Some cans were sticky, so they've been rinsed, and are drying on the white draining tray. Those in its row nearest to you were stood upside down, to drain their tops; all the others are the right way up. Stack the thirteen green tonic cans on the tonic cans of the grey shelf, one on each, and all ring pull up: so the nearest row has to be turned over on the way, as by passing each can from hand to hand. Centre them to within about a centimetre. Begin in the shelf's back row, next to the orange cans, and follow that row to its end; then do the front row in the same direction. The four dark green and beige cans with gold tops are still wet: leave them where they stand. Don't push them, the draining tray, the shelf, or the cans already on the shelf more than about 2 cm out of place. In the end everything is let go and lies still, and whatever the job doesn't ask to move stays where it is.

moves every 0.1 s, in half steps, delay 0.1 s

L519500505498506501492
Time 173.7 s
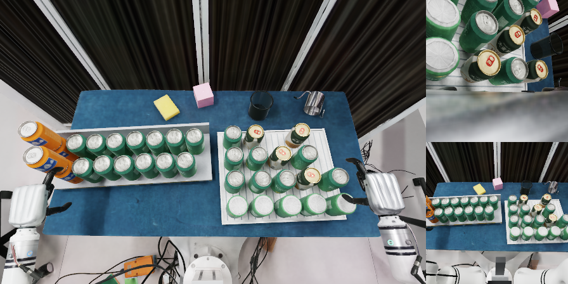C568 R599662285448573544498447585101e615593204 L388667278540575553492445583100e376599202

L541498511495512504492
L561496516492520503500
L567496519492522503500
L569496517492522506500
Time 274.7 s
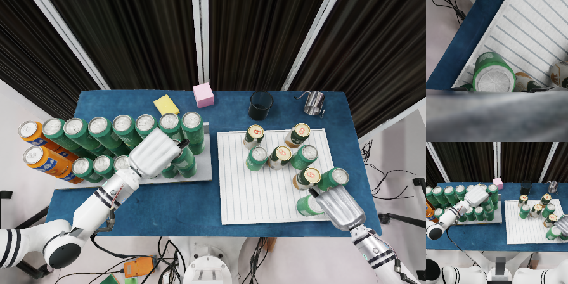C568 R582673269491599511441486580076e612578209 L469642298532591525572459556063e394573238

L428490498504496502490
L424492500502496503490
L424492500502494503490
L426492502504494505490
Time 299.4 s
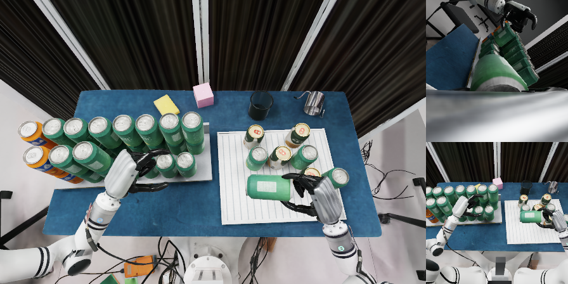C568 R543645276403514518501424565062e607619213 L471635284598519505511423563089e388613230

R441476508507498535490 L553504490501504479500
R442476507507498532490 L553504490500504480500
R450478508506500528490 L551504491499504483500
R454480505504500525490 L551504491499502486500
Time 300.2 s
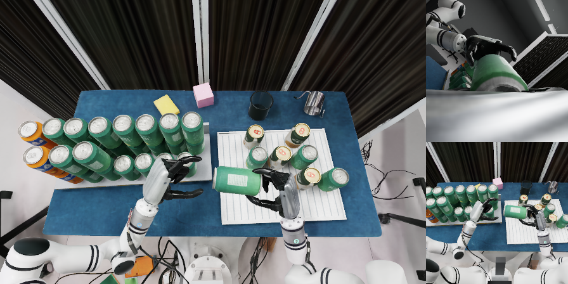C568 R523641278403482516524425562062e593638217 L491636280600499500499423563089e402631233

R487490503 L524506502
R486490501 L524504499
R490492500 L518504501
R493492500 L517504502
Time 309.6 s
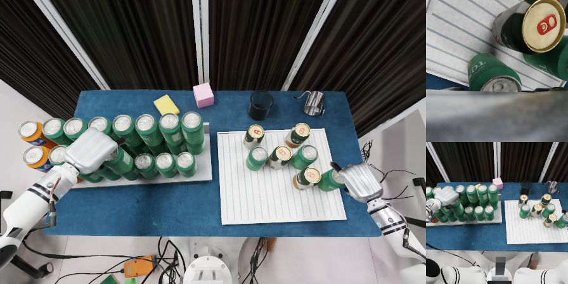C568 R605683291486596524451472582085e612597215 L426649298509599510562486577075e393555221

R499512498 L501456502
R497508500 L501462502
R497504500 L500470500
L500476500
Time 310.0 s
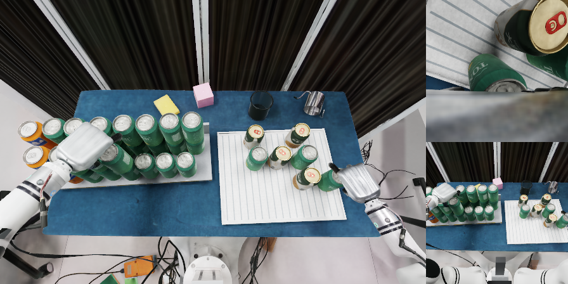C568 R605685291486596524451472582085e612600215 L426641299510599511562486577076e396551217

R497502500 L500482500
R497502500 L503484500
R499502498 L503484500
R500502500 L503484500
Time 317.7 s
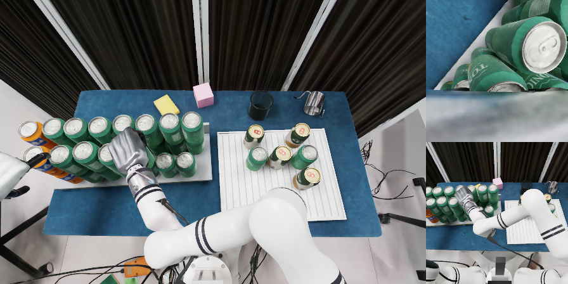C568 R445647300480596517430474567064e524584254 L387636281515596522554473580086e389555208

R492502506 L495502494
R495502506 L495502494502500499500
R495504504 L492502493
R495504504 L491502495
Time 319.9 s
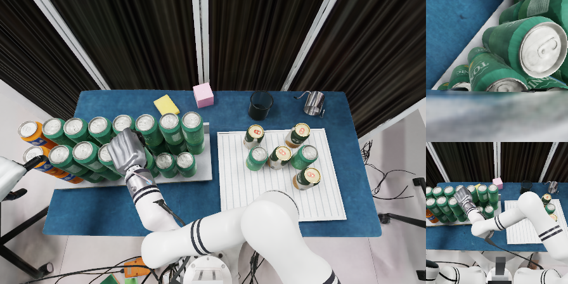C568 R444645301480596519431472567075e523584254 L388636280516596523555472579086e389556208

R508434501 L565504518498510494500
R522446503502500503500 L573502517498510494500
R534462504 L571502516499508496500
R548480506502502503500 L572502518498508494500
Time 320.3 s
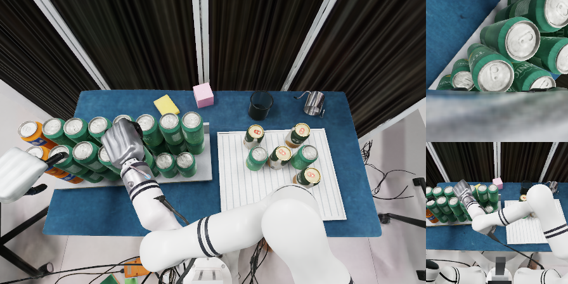C568 R448635301479596520431471566075e529577254 L401637283521596520559472576086e390554210

R553484510504502505500 L570502519498508494500
R559496510504500505500 L572502518499510496500
R564500511504500505500 L571502516498510494500
R567508509504500505500 L572504515498508494500
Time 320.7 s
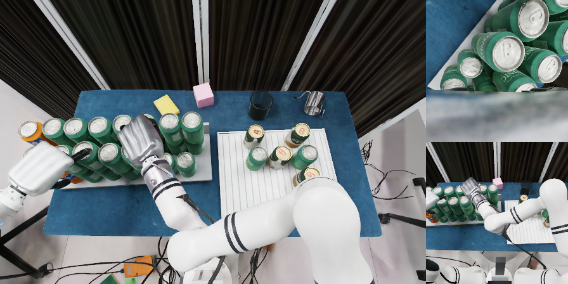C568 R459633303476594522432467566075e539576257 L415638287525595517563471572086e391554212

R569510510 L572504515498508494500
R571514511502500503500 L574504514495510494500
R571514511504500505500 L571504516496510495500
R572518508502500503500 L571504513498510497500
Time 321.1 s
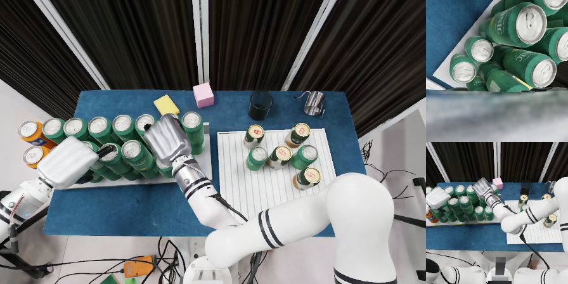C568 R473635304472593524433463564075e552577259 L429639290529595513566470569086e391555215

R570518509501500504500 L570506512496508495500
R570518509 L569506510496508495500
R570522506502500503500 L569508510496510495500
R569522505501500504500 L569508510495510496500
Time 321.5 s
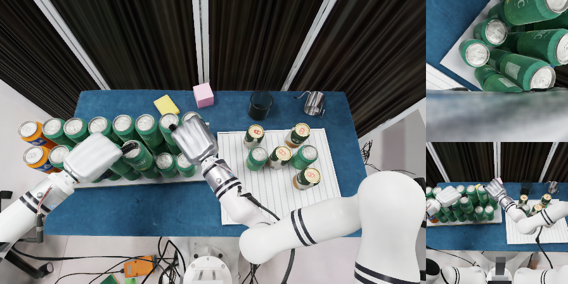C568 R486639306469592525434460564075e566580257 L442640292532594510570470565086e392556220

R572524505 L566508510495508496500
R570522506500502503500 L567508509496508498500
R569524505 L567510509496510498500
R569526505 L566510507495510496500
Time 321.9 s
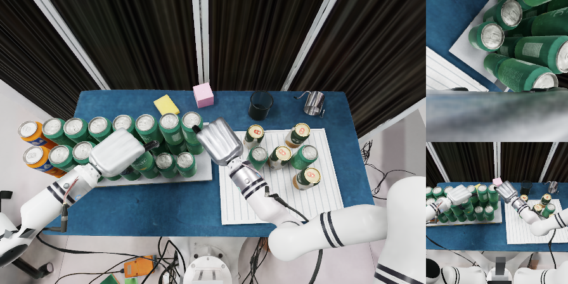C568 R500643307466591525436458564075e579583253 L455642294533594505573471561086e393559226

R570524506498500501500 L561510511496508498500
R572524508 L561510511496508498500
R572526508499502498500 L564510511496508498500
R570526506497502500500 L561512511497508500500
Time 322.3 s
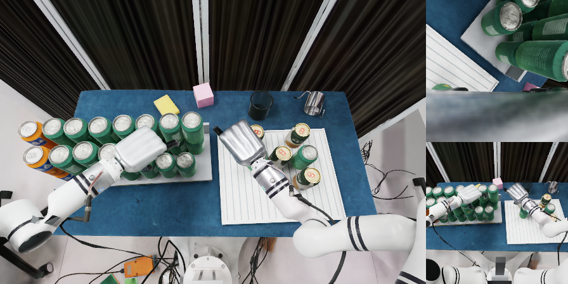C568 R514648308465591524436458565075e590583247 L467644297534594501576472558086e396562233

R570526506 L563512510497508500500
R572526505499502498500 L563512510497508500500
R571526503496502498500 L563512510496508498500
R570526506 L562514508497508500500
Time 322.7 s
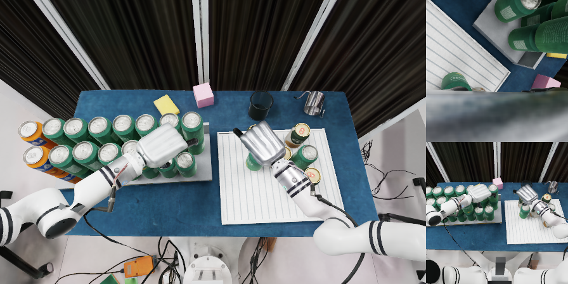C568 R527653309464591522438459566075e597584240 L479646299534594498579473554086e401566241

R570526506498500497500 L560514509498506501500
R571526503496500498500 L562514508497506500500
R574524504496500498500 L560516509497506500500
R574524504495500496500 L559518510
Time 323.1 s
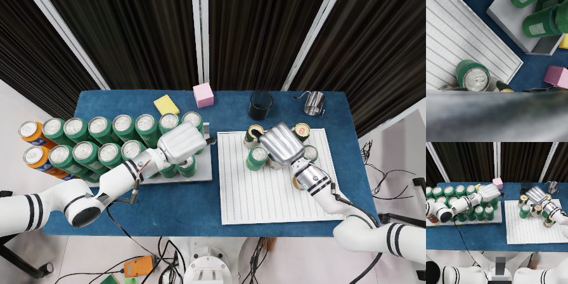C568 R541657310463591519438460568075e601583235 L490649302533594495582474551086e408569248

R572524505496502495500 L560518509500504500500
R571524503496502495500 L560520509
R571524503495500496500 L557522512499504498500
R572522502495500496500 L554524511
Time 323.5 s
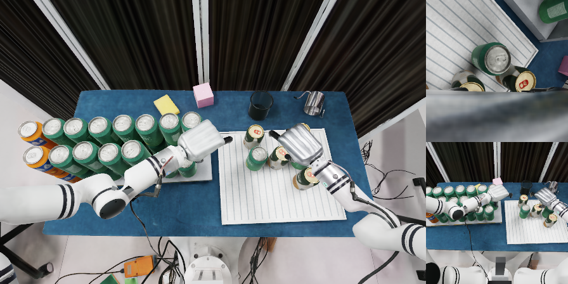C568 R555662311464592516438464570075e603583233 L502653304533594495583473549086e416574254

R572522502495500496500 L553526513
R567522502495500496500 L551526511
R561522501495498496500 L547526512
R553520500 L541524511
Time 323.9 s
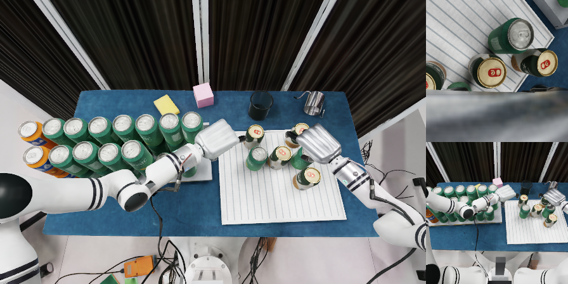C568 R568666312464593512438467571075e604585232 L512658308534594495583473549086e424579258

R548518501496500498500 L536524508
R529512498 L522516503
R524510499498500497500 L520512503500500500500
R526510498 L521512504
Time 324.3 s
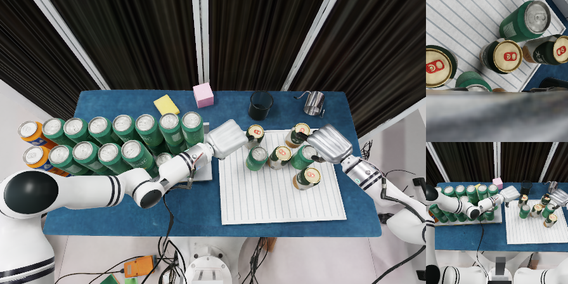C568 R575668312465593510437469571075e604587232 L517661309534594495583473549086e429583260

R526510498496500498500 L520512503
R520510497 L515510503500498500500
R516508498 L514510502
R513508497497500500500 L514508499
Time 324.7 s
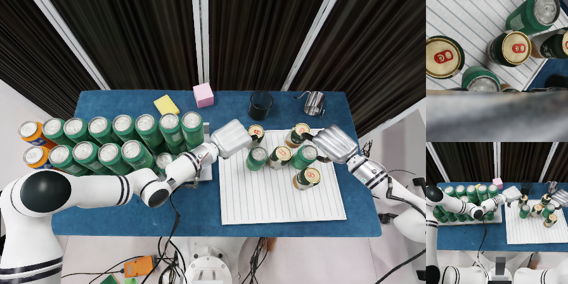C568 R580669312466594509437470572075e604589232 L520663310534594496582473550086e432585261

R513506497 L511506501
R512506499 L510506503
R513506497 L511508501
R512508496497500500500 L513508500
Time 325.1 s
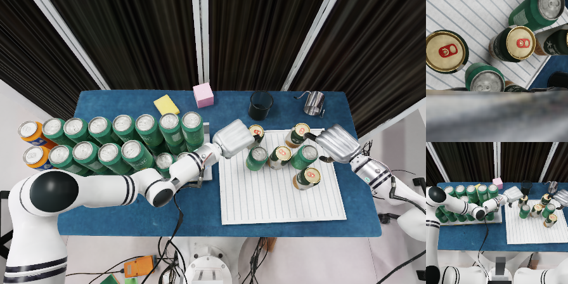C568 R583670312466594508437471572075e604590232 L521665311534594496582473550086e434587261

R508506497 L509504498
R502504499 L503502498
hold
hold
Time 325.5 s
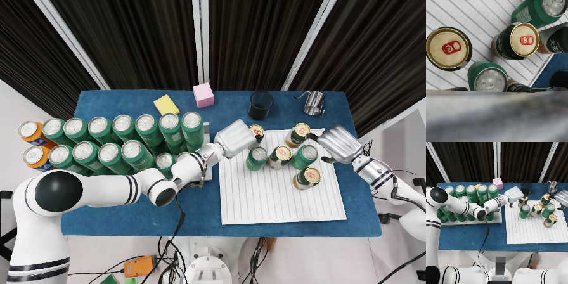C568 R584670313466594508437472573075e604590232 L522665311534594496582473550086e435587261

R500502497
R500502497
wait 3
L517508499503500498500
L533514500506500495500
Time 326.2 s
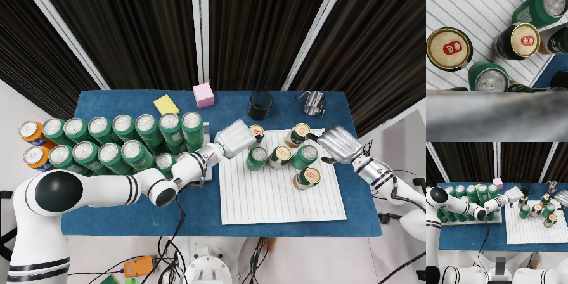C568 R584670312466594507437472573075e604590232 L523666311534594496582472550086e437589262

L549518498506500498500
L557518499
L556522500498500501500
L546530500495500504500
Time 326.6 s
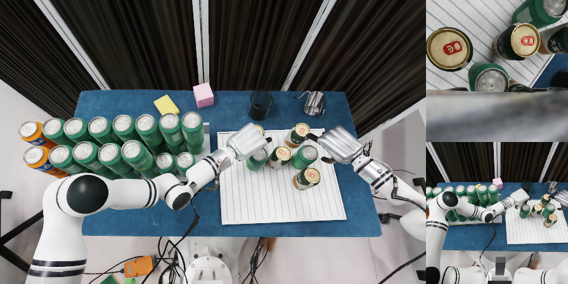C568 R584670312466594507437472573075e604590232 L534670311535594498582471549086e444595262

L528536501
L514540499
L503526500
L498524501
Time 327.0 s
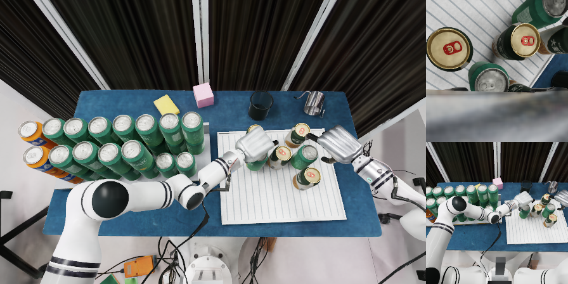C568 R584670312466594507437472573075e604590232 L538677311534594496582472550086e449600261

L500524503
L497524500
L497520500
L498518501
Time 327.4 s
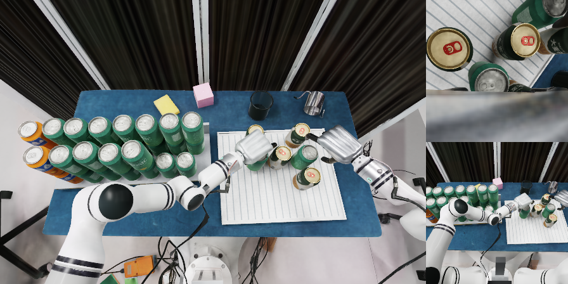C568 R584670312466594507437472573075e604590232 L538681311534594496582472550086e450604260

L498516501
L498512501
L498512501
L498514501
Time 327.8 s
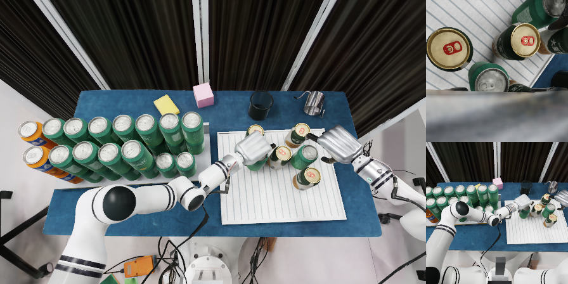C568 R584670312466594507437472573075e604590232 L538683311534594496582472550086e450606259

L497514500
L497508500
hold
hold
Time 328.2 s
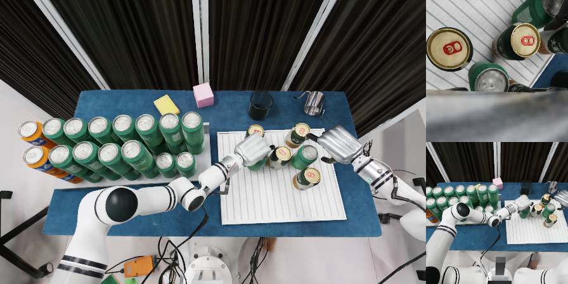C568 R584670312466594507437472573076e604590232 L538685311534594496582472550086e451608259

hold
L500500503500500500460
L501500502500500500460
L500500500500500500460
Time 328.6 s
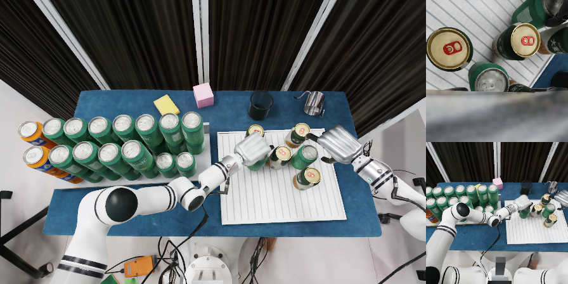C568 R584670312466594507437472573076e604590232 L538685311534594496582472550062e451608259

L499500498500502500460
L499500498500502500460
L500502500498500501460
L500480500
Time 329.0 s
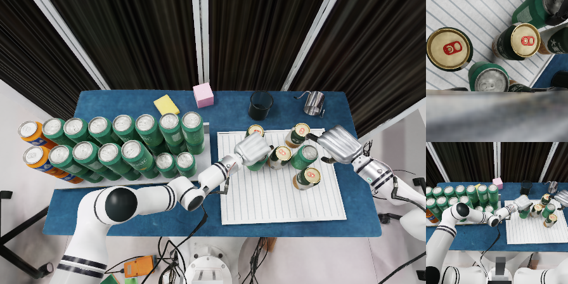C568 R584670312466594507437472573076e604590232 L538685311534594496582472549062e450606260

L500460500
L504422502
L505396506
L490388503
